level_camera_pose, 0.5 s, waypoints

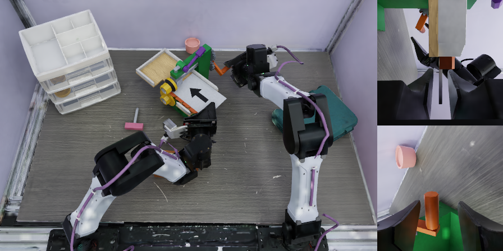R 159 888 734, -15 59 79, 48 74 -47, 49. L 71 838 535, -2 0 100, 0 -100 0, 20. Camera 980, 0 87 49, 100 0 0
R540722434485559579548574453049 L518710384498500600500400500020

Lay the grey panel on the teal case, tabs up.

R544711422487560579548573452050 L519709383498500600500400500000
